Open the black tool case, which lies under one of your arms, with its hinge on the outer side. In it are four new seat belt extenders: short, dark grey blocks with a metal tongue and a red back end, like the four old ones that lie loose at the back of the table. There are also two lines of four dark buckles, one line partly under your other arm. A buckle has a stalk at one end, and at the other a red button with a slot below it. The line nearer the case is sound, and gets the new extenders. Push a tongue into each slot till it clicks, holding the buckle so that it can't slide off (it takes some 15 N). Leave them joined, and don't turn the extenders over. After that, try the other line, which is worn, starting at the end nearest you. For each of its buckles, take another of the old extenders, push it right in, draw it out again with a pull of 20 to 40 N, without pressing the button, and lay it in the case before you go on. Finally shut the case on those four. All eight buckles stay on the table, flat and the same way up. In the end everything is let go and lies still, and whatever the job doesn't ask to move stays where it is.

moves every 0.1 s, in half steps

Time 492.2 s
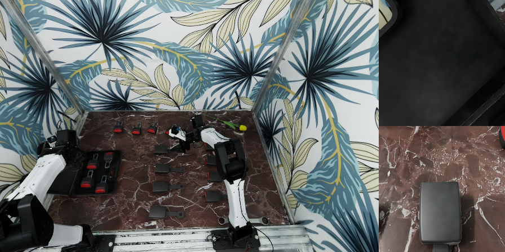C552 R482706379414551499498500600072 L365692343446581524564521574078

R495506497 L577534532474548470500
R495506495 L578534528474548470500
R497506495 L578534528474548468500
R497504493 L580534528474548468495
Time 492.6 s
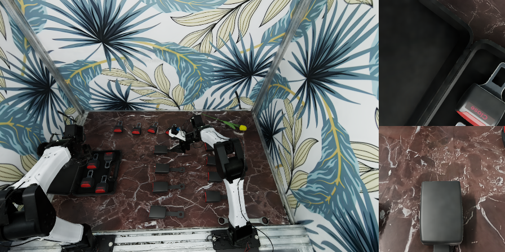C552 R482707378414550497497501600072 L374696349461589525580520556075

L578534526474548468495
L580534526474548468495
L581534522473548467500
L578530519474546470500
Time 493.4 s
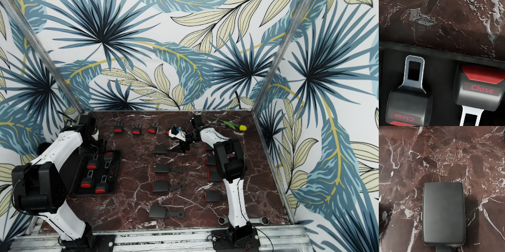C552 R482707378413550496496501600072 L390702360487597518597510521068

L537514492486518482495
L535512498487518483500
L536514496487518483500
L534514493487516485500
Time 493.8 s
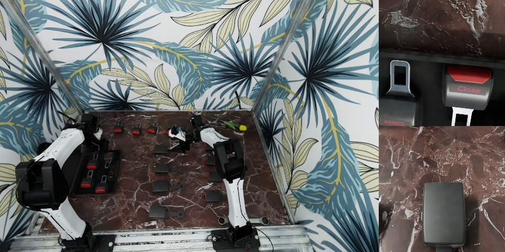C552 R482707378413550496496501600072 L393703362491598515599507514065

L534514493487516485500
L534512495487514485500
L528510492489512485500
L523508489490508488500
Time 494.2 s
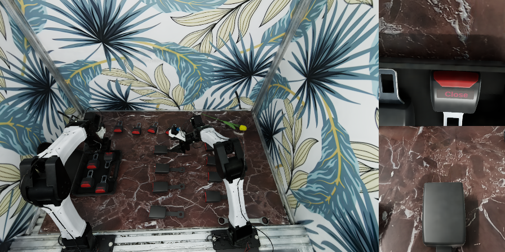C552 R482707378413550496496501600072 L395703363494599513600505508065

L518508484492506488500
L518508486492504488500
L518508486492504490500
L516508485494502490500
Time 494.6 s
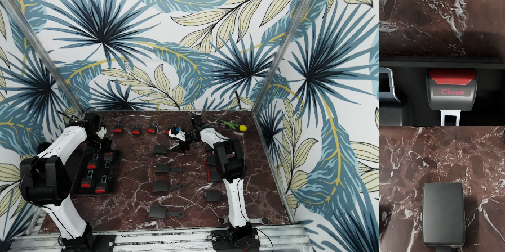C552 R482707378413550496496501600072 L396704363496599512600503507065

L513506489494502492500
L510506492495502493500
L506506493
L503504497
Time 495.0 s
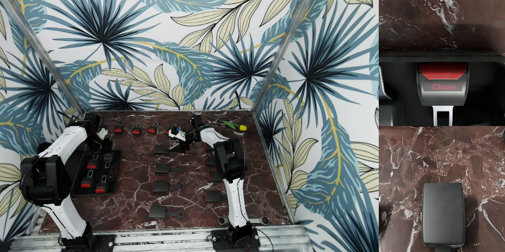C552 R482707378413550496496501600072 L398704362499599510600500506065

hold
hold
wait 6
R489514502 L497518503482498500500
R479526503502500498500 L498536510464498498500
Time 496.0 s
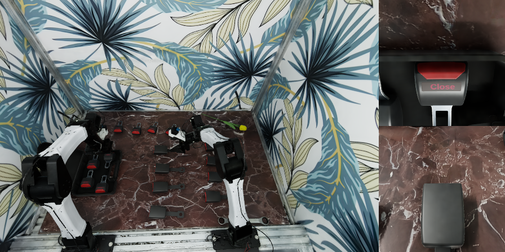C552 R481707378413549497496500600072 L398706362500600506600500506065

R470540504 L496550518459498499500
R469550503 L497556512460498497500
R471554502 L500554490471498500500
R474552504 L500552484484498500500
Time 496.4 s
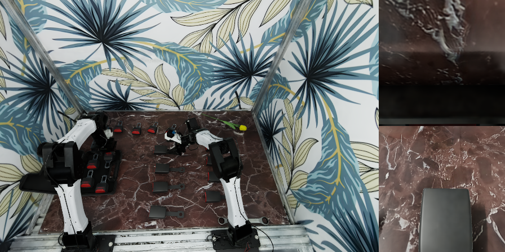C552 R476713377413549495494500600072 L397717366501599488600500506065

R474548504 L500532482492498500500
R472546504 L498518491
R482536506 L498506502
R492524506 L500504500
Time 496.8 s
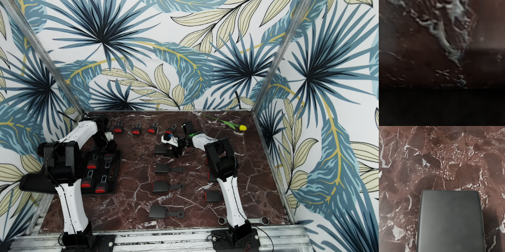C552 R472718376413549495494500600072 L397719364501599486600500506065

R500516508
R504512509 L500504498
R505512507 L498504498
R505512507 L499504496
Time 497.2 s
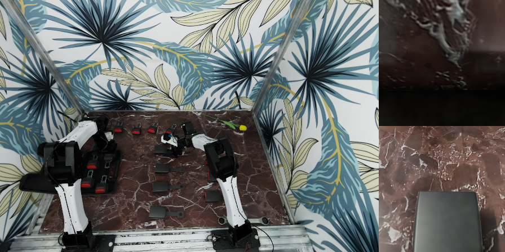C552 R471718377413549496495499600072 L397719365501599487600500506065

R505512505 L499504496
R503510503
R503506503
R502504500
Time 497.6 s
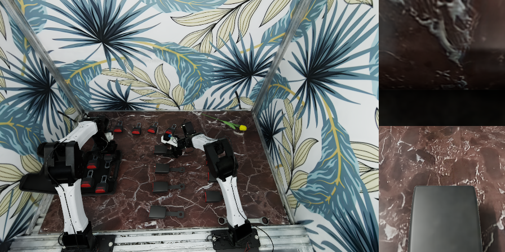C552 R471720377414550497496500600072 L398720364501599486600500506065

hold
hold
hold
R500500500500498502460 L500500500500502500460
R500500500500498502460 L500500500500502500460
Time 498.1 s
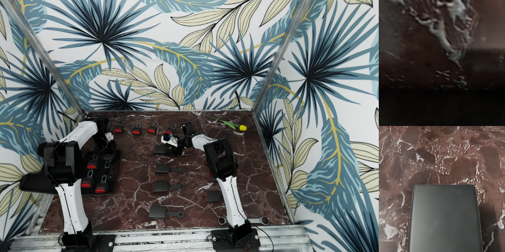C552 R472720377414550497496500600051 L398720364501599486600500507053

R500498500500498502460 L500500500500502500460
R498498500500498500460 L500500500500500500460
R498498498500498500460 L500500500500500500460
R498498500500498500460
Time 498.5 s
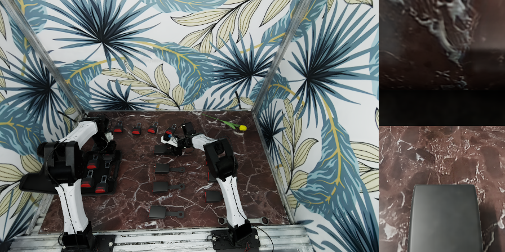C552 R472720377414550497496500600047 L398720364501599486600500507053

L500476500
L500452500
L507424504500490500490
L515400507502480500490
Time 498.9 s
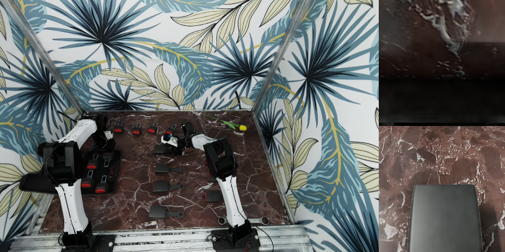C552 R471720377414550496495500600047 L397715365501599486600500508053

L516408504502478500490
L524434501500468500490
L532454495498458498490
L541466499498448498490
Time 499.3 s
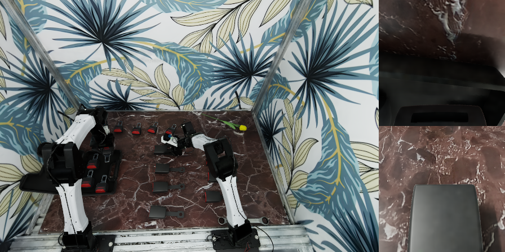C552 R471720377414551496495500600047 L400708366502599486597501523053

L546472504500444498490
L549476511502442498490
L552480514502440498490
L552482514502438498490
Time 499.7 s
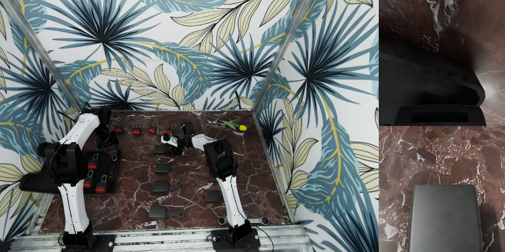C552 R471720377414551496495500600047 L406706367505599488588502548053

L552484516502438498490
L551486518502438498490
L550486522502438498490
L552488524504438499490
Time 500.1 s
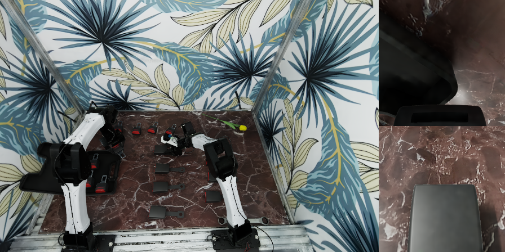C552 R471720377414551496495500600047 L413706368508599489571503570053

L552486524504438499490
L552486522504438499490
L552486524504438499490
L548488523504438499490
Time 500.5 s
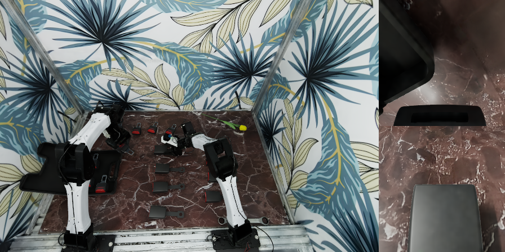C552 R471720377414551496495500600047 L420706371509599492549503587053

L546490523504438499490
L544492522504436499490
L542492522506436499490
L549514521507438497490
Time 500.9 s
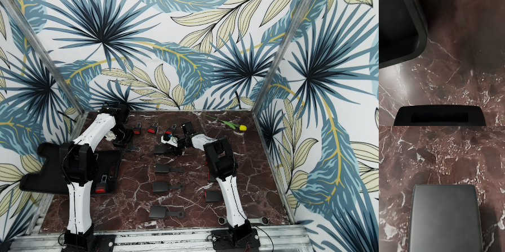C552 R471720377414551496495500600047 L426707373510599496522502597053

L551530520505442497490
L540530513502456498490
L534530514504468499490
L528530512504476499490
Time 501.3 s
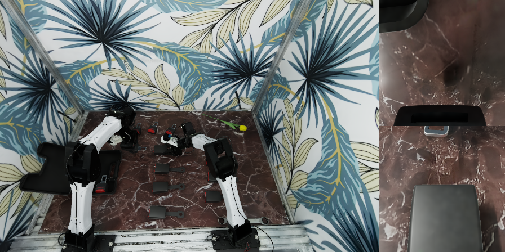C552 R471720377414551496495500600047 L432713374511599498503501600053

L525532508502480498490
L523526507502484498490
L517516506502490498490
L517510506502494498490
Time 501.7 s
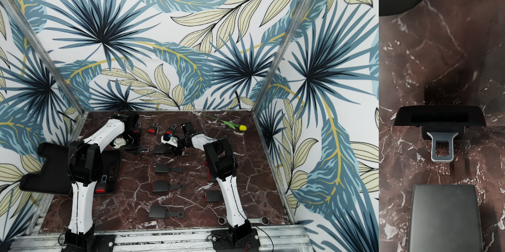C552 R471720377414551496495500600047 L435717375511599500496501600053

L518508504
L520510502
L521512499
L521512499
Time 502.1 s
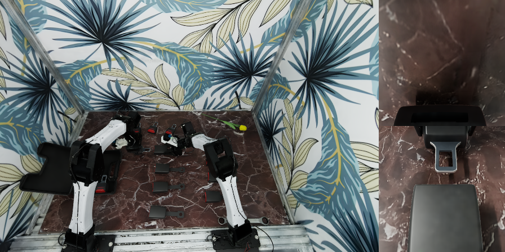C552 R471720377414551496495500600047 L437719375511599500495500600053

L519510498
L515506499
L511502498
L507498497
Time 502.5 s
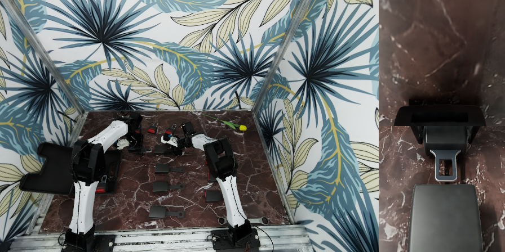C552 R471720377414551496495500600047 L438720375511599501495500600053

L507498497
L505498497
L505498497
hold
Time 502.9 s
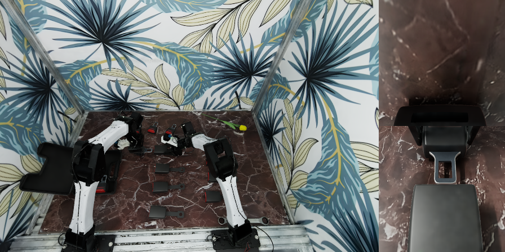C552 R471720377414551496495500600047 L439720375511599500495500600053

hold
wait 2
L506504501502500498490
L512510501
L520510500
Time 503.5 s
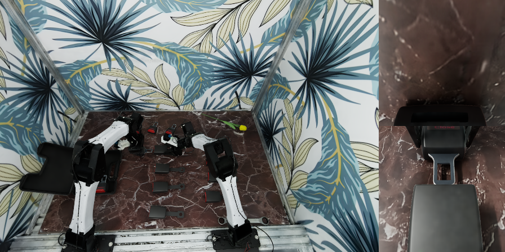C552 R471720377414551496495500600047 L439721375511599500494500600053

L527508500
L531506497500500498490
L531504497
L531500501499500494490
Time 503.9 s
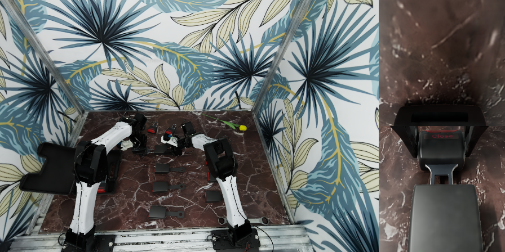C552 R471720377414551496495500600047 L443721375512599501495499600053

L529498507500500492490
R495498495500498502490 L539496509501502488490
R490496492499496504490 L549494511504506484490
R481496485501494506490 L561488512505508479490
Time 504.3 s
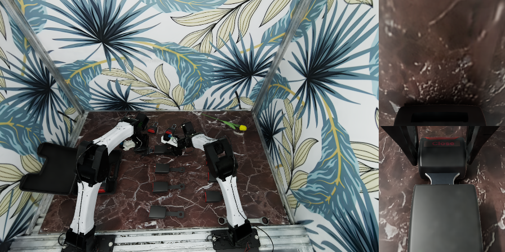C552 R472720377414550496495500600047 L446721375514599501495499600053

R472494479501490506490 L577484513507510471490
R459492474502488509490 L599478514508512463490
R448488468504486511490 L622472513510514455490
R447492453500486510490 L630470507509514453490
R446496439498488510490 L637468502509512451490
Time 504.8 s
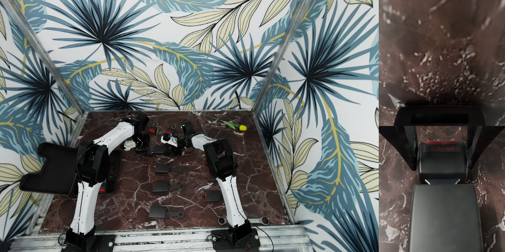C552 R471720377413550496495500600047 L448721375516599501495499600053

R443494450500478510490 L627470508511522453490
R446494465502470509490 L610472512511530459490
R448492460500480508490 L608472510511520459490
R450492450500494510490 L610470504509508459490
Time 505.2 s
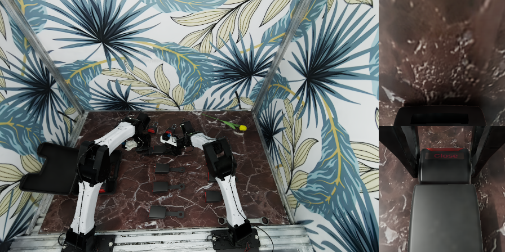C552 R470720377413550494494501600047 L449721375518598502495499600053

R450494450502484511490 L612470505509520459490
R451496454500470508490 L611472507511532461490
R448494460501476506490 L605472507510524463490
R447492463502486509490 L599474506510514465490
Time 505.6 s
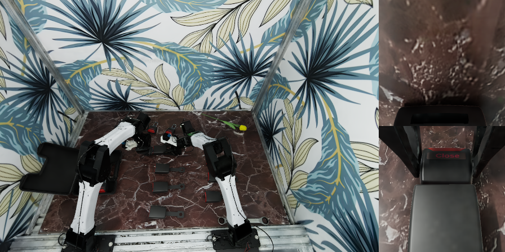C552 R471720377414550493492501600047 L449721375518598501496499600053

R469498475503496507490 L555484500504506482490
R491502486502502500490 L511494498500502498490
R510506500501506496490 L497496497499502504490
R528510512499510494490 L486500497500498510490
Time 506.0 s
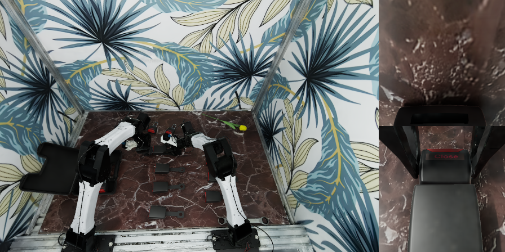C552 R471720377413549494494501600047 L449721375518598501496499600053

R526510510499510494490 L476502499499496514490
R521510507499508494490 L466504498496494518490
R520508504499508494490 L466504498496496516490
R520508504499508494490 L470504497497496514490
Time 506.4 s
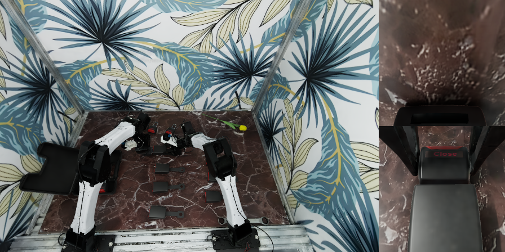C552 R471720377413549494494501600047 L448721375515599501495500600053

R501504494501502496490 L516498504500502498490
R484498482502496500490 L558492507505508487490
R484498482 L554492508505506487490
R489498487 L543492508505506489490
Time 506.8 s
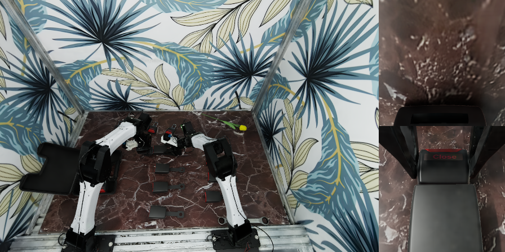C552 R471720377413549494494500600047 L450721375515599501495499600053

R499500496500502498490 L519496506501502494490
R510500502501506496490 L499500506500500502490
R508500502501504496490 L501500506
R506500501 L501500504
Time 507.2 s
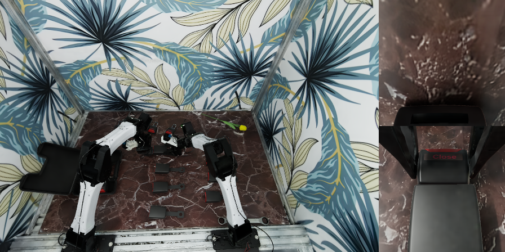C552 R471720377413549495494500600047 L450721375515599501495500600053

L503500505
L503500505
L503500505
L503500505
L503500505
